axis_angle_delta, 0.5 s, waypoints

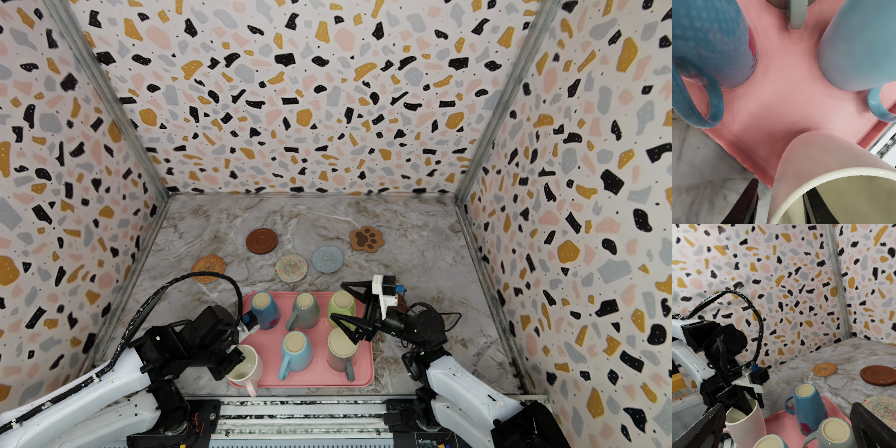R 181 -88 249, 32 93 20, 93 -26 -26, 91. L 121 169 81, 27 -30 -92, -74 -68 1, 32. Camera -137 -56 886, 65 -2 -76, -1 -100 2

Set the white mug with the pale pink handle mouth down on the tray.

right position: 0.0 0.0 0.0; gripper: 9.2
left position: 0.2 -0.2 -0.2; rotation: 0.06 -0.97 0.23 0.9; gripper: 0.0
